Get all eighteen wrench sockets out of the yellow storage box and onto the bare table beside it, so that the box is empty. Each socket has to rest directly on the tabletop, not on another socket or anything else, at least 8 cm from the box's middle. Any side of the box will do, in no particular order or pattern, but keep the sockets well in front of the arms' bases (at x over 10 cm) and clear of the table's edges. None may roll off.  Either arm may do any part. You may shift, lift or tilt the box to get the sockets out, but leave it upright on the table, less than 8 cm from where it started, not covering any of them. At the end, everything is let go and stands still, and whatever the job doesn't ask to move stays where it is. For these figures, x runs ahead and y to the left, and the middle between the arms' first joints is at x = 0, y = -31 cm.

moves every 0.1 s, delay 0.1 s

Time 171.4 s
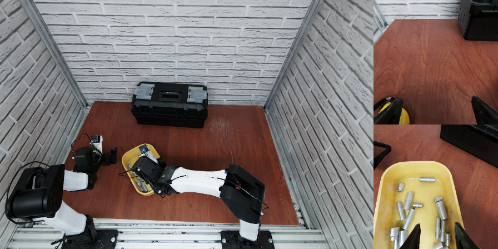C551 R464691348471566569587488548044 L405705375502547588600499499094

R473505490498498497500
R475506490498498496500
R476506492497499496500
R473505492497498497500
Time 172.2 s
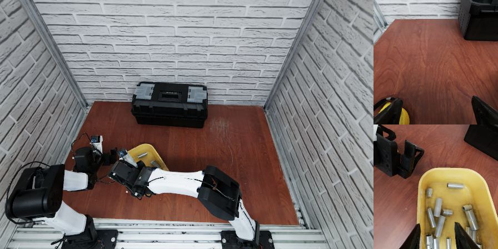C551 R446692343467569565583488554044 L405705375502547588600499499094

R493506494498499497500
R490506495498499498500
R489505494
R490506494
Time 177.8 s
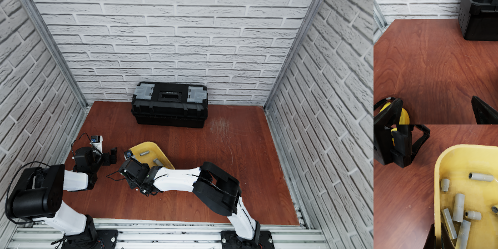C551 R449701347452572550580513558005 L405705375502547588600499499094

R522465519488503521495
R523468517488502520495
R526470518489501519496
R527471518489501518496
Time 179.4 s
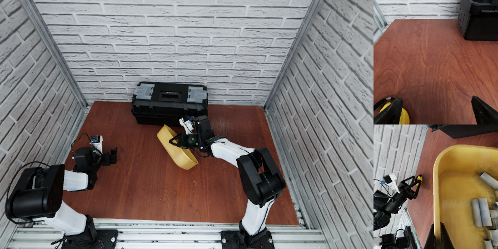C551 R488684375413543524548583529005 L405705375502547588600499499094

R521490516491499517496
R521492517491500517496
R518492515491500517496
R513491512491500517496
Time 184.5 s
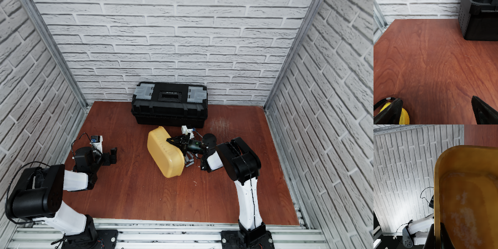C551 R480679372402494518493600494005 L405705375502547588600499499094

R472501473513501477495
R474513474512502475495
R475519474511502474495
R476518475512502473495
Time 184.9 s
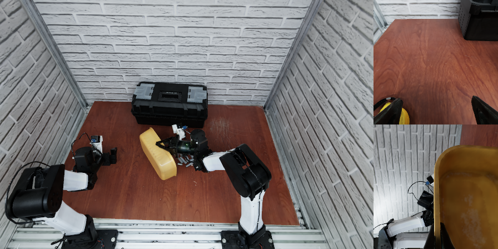C551 R470678363402511518513599509005 L405705375502547588600499499094

R477511475514501474495
R478502476516501475495
R479498476517501476495
R480500476517501476495
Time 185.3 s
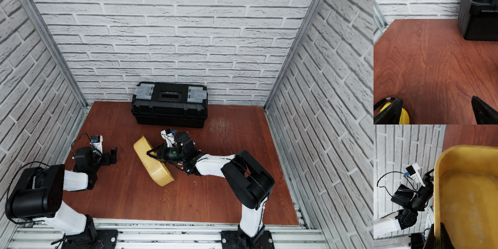C551 R460682355408532521536590522005 L405705375502547588600499499094

R482502477517501476495
R485504478516501476495
R487505479516502476495
R488506481517502476495
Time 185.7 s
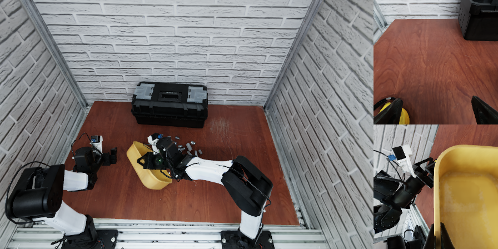C551 R452684346416548526555575536005 L405705375502547588600499499094

R489509482517502476495
R491515484516502476495
R493524487516502474495
R496531489515502473495
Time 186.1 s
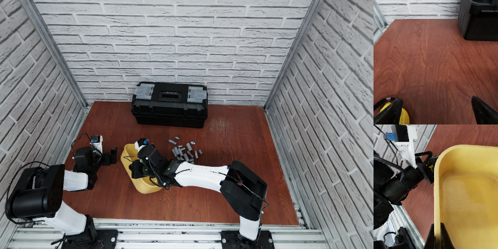C551 R445685340427558535567556548005 L405705375502547588600499499094

R498532490515502473495
R500530492516502473495
R501528494516502474495
R504529497517502474495
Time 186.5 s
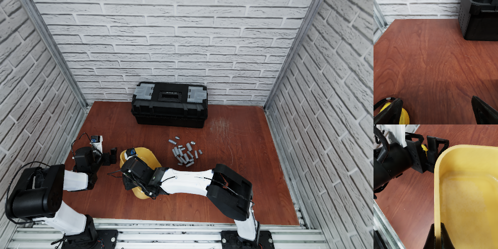C551 R441694335441568544577531555005 L405705375502547588600499499094

R507529499516503475495
R510523501512503480495
R511519502510502483495
R511515503509502486495
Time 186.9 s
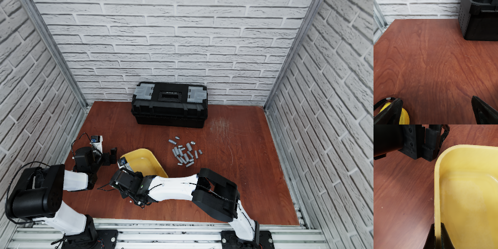C551 R440702334454571553581510557005 L405705375502547588600499499094

R509513503508502487495
R508513501507501488495
R508513500506501489495
R508510500505501490495
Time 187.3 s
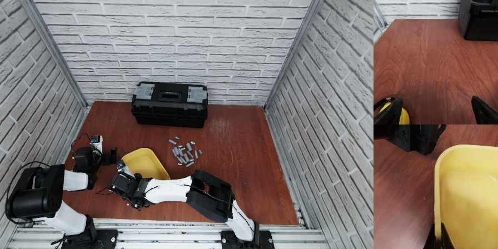C551 R441705335460571558582500557005 L405705375502547588600499499094

R509511500504501490495
R509512500504501490495
R509512499504501490495
R509511499503501492495
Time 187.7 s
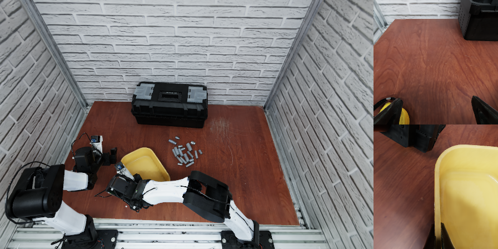C551 R441707336463570561582494557005 L405705375502547588600499499094

R509509498502501493496
R509508498501501494495
R509507499501501494495
R509507498501501494495
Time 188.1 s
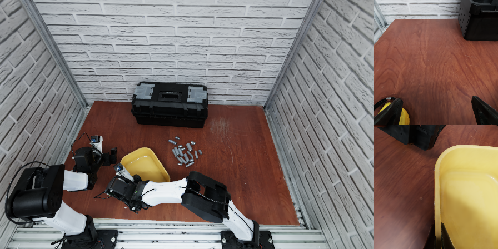C551 R441708336464570562582492557005 L405705375502547588600499499094

R509507498501501494496
R508506498500501495496
R506504499500501496496
R504502499
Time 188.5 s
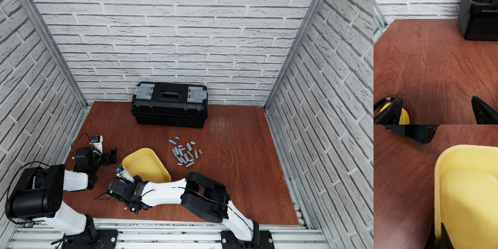C551 R442709335467571562581488557005 L405705375502547588600499499094

hold
hold
hold
hold
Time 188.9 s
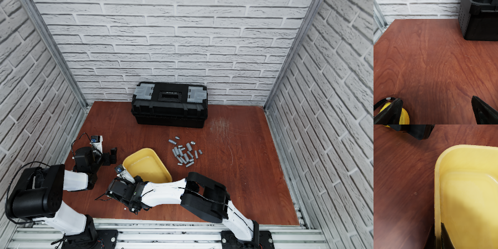C551 R443709335468571563581487556005 L405705375502547588600499499094

hold
R499500500500500501540
R499500500500500501540
R499500500499500501529
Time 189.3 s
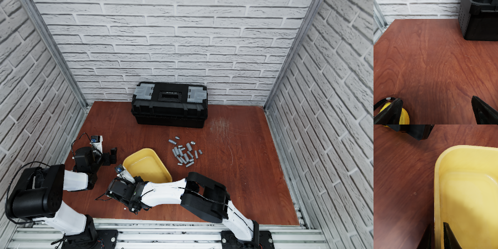C551 R443709335469571563582486556043 L405705375502547588600499499094

hold
hold
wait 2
R498487499
R497474498
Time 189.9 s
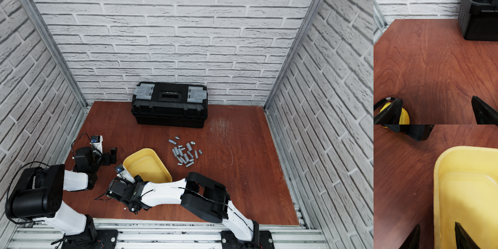C551 R443709335469571563582486556045 L405705375502547588600499499094

R498452498
R501435497
R517438502
R531446506497499500500
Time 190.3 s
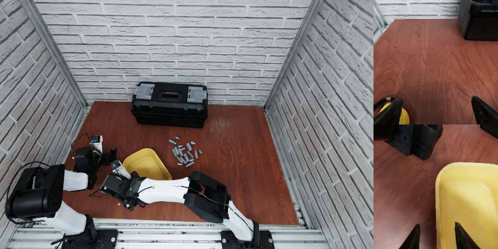C551 R441696336468570563582488556045 L405705375502547588600499499094

R542462510496499498500
R548483514494499496500
R551499517493499494500
R551505514492497494500
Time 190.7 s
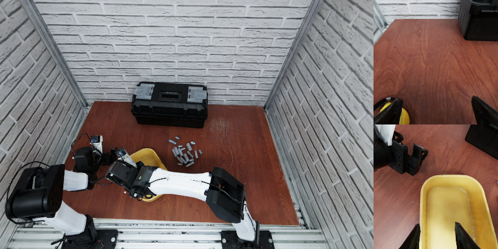C551 R452686341469572562584490554045 L405705375502547588600499499094

R536502507493496496500
R534498506494496498500
R535496508494496499500
R543498510493496499500
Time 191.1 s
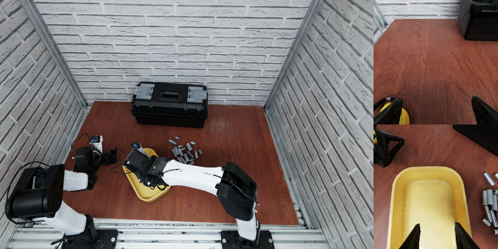C551 R463688346472577557583491554045 L405705375502547588600499499094

R533496508495496500500
R534496509495496500500
R534498507494495499500
R540500508493495499500
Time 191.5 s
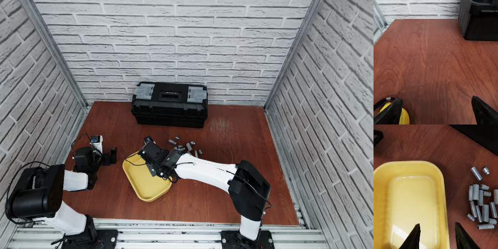C551 R474688351472580553584493554045 L405705375502547588600499499094

R532498506495496499500
R534498506494496499500
R535500505494495499500
R541502506492495498500
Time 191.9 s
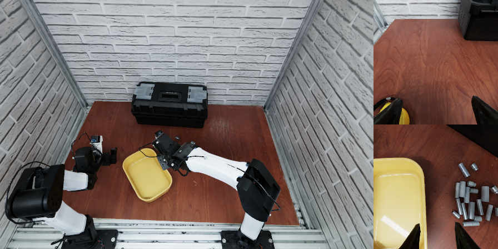C551 R484688357473582550584495554045 L405705375502547588600499499094

R535501503494495499500
R533500503494495499500
R530501499494494499500
R529501499493494499500
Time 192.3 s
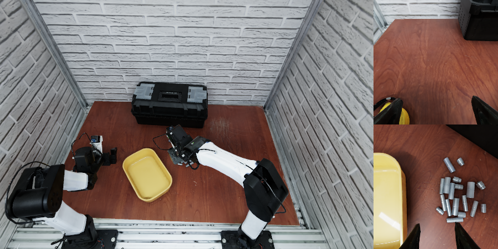C551 R495688362474585546584497553045 L405705375502547588600499499094

R528501499494495499500
R524501497495495499500
R514499493496495500500
R511498492497495500500
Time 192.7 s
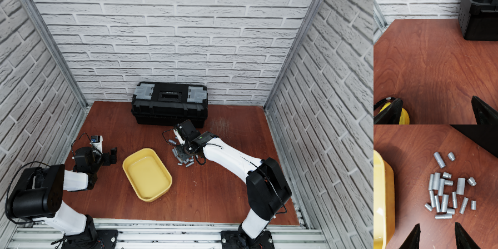C551 R503689365476587543585497553045 L405705375502547588600499499094

R511498493497495501500
R513497495497496501500
R513497495497497501500
R512496494497497501500
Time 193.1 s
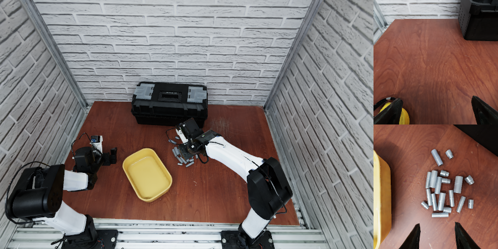C551 R506690366476588541584498554045 L405705375502547588600499499094

R510496494498496501500
R510495494498496501500
R507495494498496501500
R504495493499497501500
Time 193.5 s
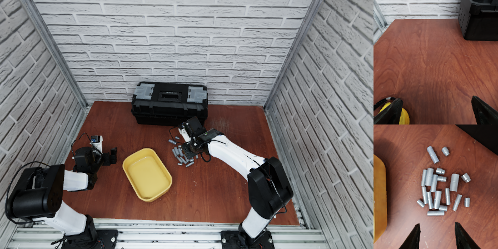C551 R508690367476589539584499554045 L405705375502547588600499499094

R502494492499497501500
R501493493499497502500
R501493493499497502500
R501493493500497502500
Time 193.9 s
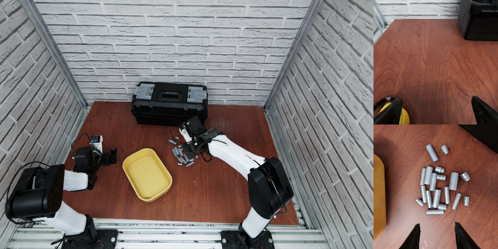C551 R508690366476589538584499555045 L405705375502547588600499499094

R501494495
R502496496
R502502497
R502506497
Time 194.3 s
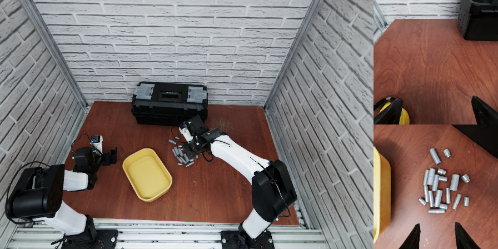C551 R508687366473588539582500557045 L405705375502547588600499499094

R502506497
R501504499
R500502500
hold
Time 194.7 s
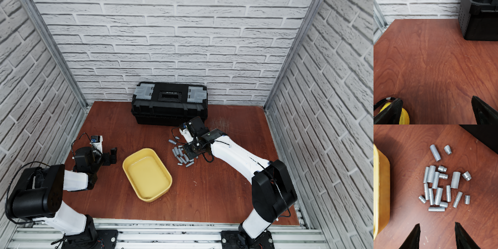C551 R509688365473589538582500557045 L405705375502547588600499499094

hold
hold
hold
hold
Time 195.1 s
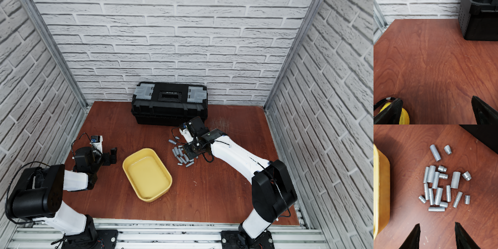C551 R509688365473589538582500557045 L405705375502547588600499499094

hold
hold
hold
hold
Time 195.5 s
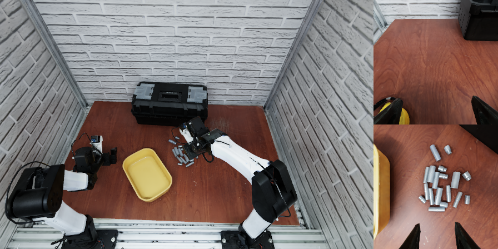C551 R509688365473589538582500557045 L405705375502547588600499499094

hold
hold
hold
hold
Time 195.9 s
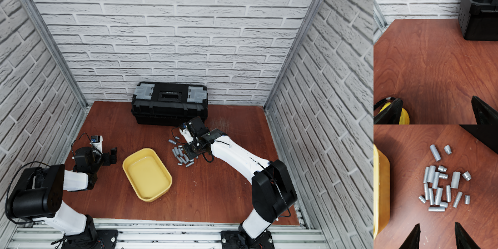C551 R509688365473589538582500557045 L405705375502547588600499499094

done
